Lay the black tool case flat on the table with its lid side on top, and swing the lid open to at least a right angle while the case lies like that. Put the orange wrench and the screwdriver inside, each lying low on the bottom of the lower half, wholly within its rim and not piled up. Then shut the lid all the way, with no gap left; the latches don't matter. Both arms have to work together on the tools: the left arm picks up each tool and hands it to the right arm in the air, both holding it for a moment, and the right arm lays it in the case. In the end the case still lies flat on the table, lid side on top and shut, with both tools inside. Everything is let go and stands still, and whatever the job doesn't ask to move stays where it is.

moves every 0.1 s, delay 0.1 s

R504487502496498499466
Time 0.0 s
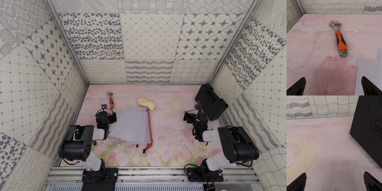C551 R591702378509541591600499490094 L432706378484548586599507515094

R508473504492496498466
R511459508489494496482
R512453509488492496500
R510466502482491495500
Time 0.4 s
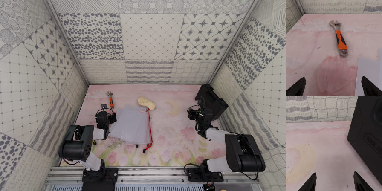C551 R594691382509543590600497492060 L432706378484548586599507515094

R508478496477490495500
R507480494476489496500
R508475494478489496500
R512474496479489496500
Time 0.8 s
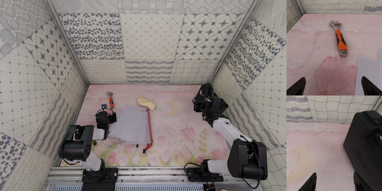C551 R599677385505555583600492499060 L432706378484548586599507515094

R514479497478489496500
R520488498477489496500
R524492498477489497500
R528497498478489497500
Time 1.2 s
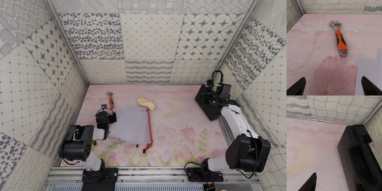C551 R606666389502567575599487508060 L432706378484548586599507515094

R530499499479489497500
R517504495484491499500
R515505495486491500500
R513504495488492500500
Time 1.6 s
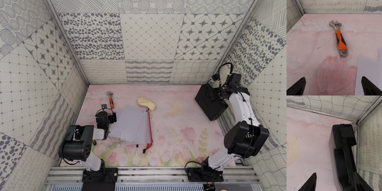C551 R617663392501577563598485516060 L432706378484548586599507515094

R516499501490492500500
R512500499492494500500
R508501497492495501500
R505502496493495501500
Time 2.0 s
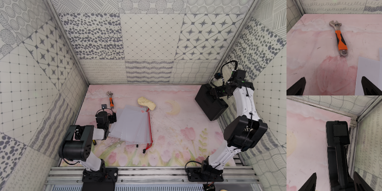C551 R623663393500582557596485522060 L432706378484548586599507515094

R507500498494496501500
R508501498494496501500
R507501498495496501500
R505501499495496501500
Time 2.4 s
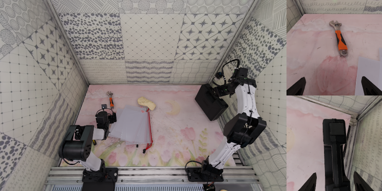C551 R627662394499584554596485525060 L432706378484548586599507515094

R504502498495497502500
R505501499495497502500
R503502497496498502500
R500503496497498502500
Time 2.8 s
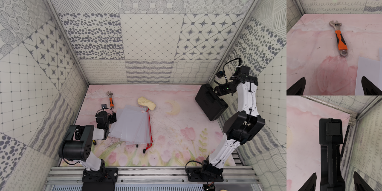C551 R629662395499586552595485527060 L432706378484548586599507515094

R497503495497498502500
R497502496498498502500
R497502497498498502500
R497502497498499502500
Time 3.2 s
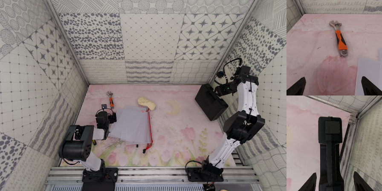C551 R629662394499586550595485528060 L432706378484548586599507515094

R498501498
hold
hold
hold
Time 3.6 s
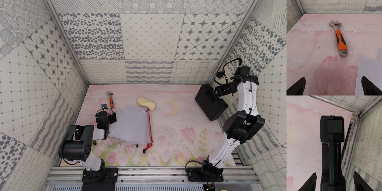C551 R629662394497587549595487529060 L432706378484548586599507515094

hold
hold
hold
R500511508499499504495
R499521513498499507495
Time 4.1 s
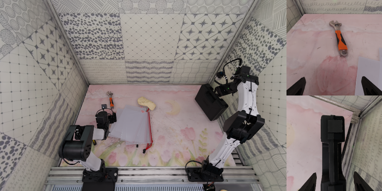C551 R629662394496587549595488529059 L432706378484548586599507515094

R499522513498499507494
R497523509498499507494
R497517508500500506494
R497515507501500505494
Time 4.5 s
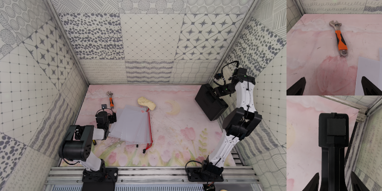C551 R629669397490588546595495530050 L432706378484548586599507515094

R498514506500500504500
R498517504499501504494
R499516504499501503494
R499515503499501503494
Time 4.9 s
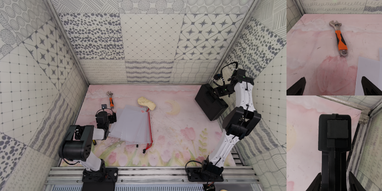C551 R628672399487588546595498531042 L432706378484548586599507515094

R499514503500501503494
R499515503499502503494
R498516502499502503495
R499512503499502503500
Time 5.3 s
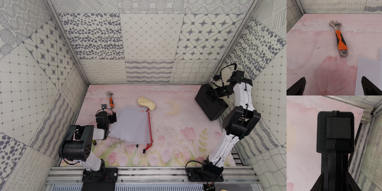C551 R628675399485588546595499531034 L432706378484548586599507515094

R499510502
R499507501
R499505501
R499504501
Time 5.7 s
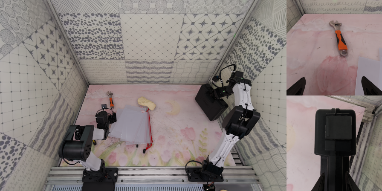C551 R628677400485588545595501531032 L432706378484548586599507515094

R499504500
R499505500
R499504499
hold
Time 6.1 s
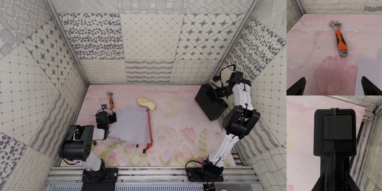C551 R628678400484588545595502530032 L432706378484548586599507515094

hold
hold
hold
R500499500500499499495
R500499500501499499495
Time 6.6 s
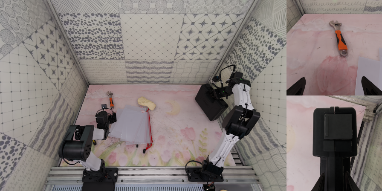C551 R628678400484588545595502530031 L432706378484548586599507515094

R500499500501499499494
R500499500500500499494
R500497500501500499494
R500496500501500499494
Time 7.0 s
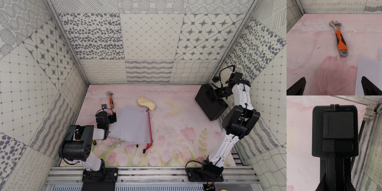C551 R627679399484588545595502530023 L432706378484548586599507515094

R500496500501500499494
R500496500501500499495
R500496500501500499495
R496487496501505500507
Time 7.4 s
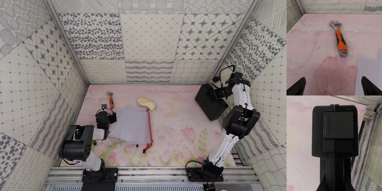C551 R627679400484588545595502530022 L432706378484548586599507515094

R493478492500509501500
R488476485500517503500
R483475478500523505500
R478474474502527507500
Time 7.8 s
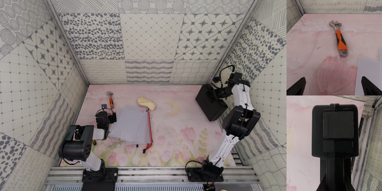C551 R627679397487589544598504521022 L432706378484548586599507515094

R478473476503529508500
R480473483506530508500
R483473488509530508500
R485473491511530508500
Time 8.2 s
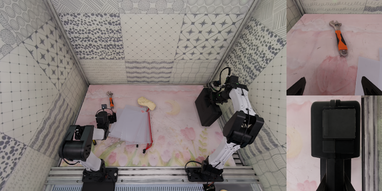C551 R619679387492591541599511495022 L432706378484548586599507515094

R485473491512530509500
R485474492513530509500
R485474493514529509500
R485475494515529510500
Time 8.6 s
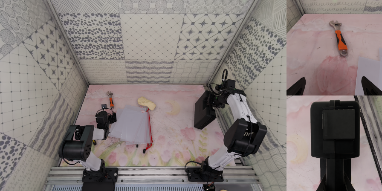C551 R613678379497590543593518468022 L432706378484548586599507515094

R486476495516529510500
R487477496518529510500
R487478497519528510500
R486479498520528510500
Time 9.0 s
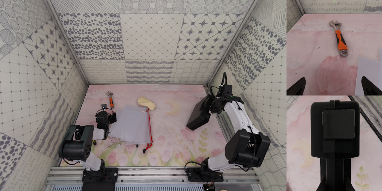C551 R608678372502588548580528446022 L432706378484548586599507515094

R486480499521528510500
R487482499522528510500
R488484500522528510500
R488487500523527509500
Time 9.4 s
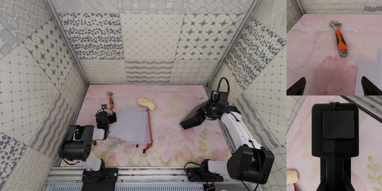C551 R602679366508583556561540432022 L432706378484548586599507515094

R488489500523527509500
R488493499524527509500
R489497498524527509500
R492505497523525508500 L500499510495498498466
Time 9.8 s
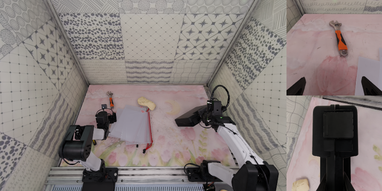C551 R597681361518574565542554427022 L432706378484548586599507515094

R494512496521523508500 L501499519490497497466
R501519492515517506500 L501498528486496495482
R506525487510511503500 L500502527482494494500
R511529482505507501500 L500512520477494494500
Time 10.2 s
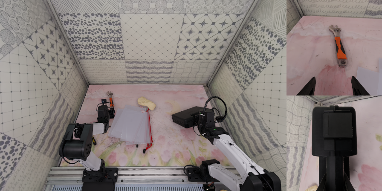C551 R594687358525563573525569432022 L432701387484552584599504516060

R513536477501505499500 L500518515475494494500
R513544475497503498500 L500518514474494494500
R512548474494502497500 L500518512475494495500
R510543477491502496500 L500516504480495496500
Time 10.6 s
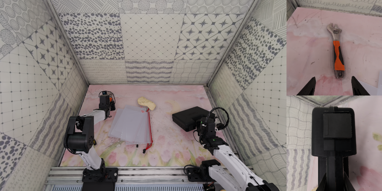C551 R596692354526554580520578441023 L432701397484567573598501520060

R508544478489501496500 L501515500481495496500
R506545479487500496507 L501515499482495496500
R506547478486499496500 L501511505484496496500
R505544479485499496500 L501509502487497497500
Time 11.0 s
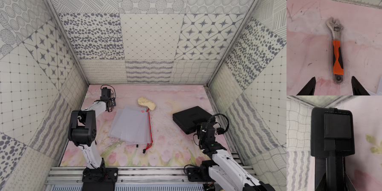C551 R598698351527551581518580443025 L432702402484577562597501525060

R505539481486499495500 L501509499488497497500
R506536482487499495507 L501509499489498497500
R506536481486499494500 L501508501490498498500
R506535482486499494500 L501507502490498498500
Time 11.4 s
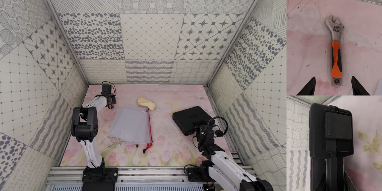C551 R597704349525554580517579441026 L433702404484582555596501527060

R507526486490500494500 L501506501491498498500
R508519490493501494507 L501506501491498497500
R508515492495501494500 L501507500491498498500
R508511493495501494500 L501507498493498498500
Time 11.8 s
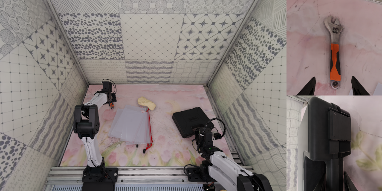C551 R597712346524560576518574436027 L433702407485585551596500528060

R509504497498502494500 L501507495494499499500
R509497501500502494500 L500507493495499499500
R509496501501502494500 L501506495496499499500
R509496501501502494500 L501505497497499499500
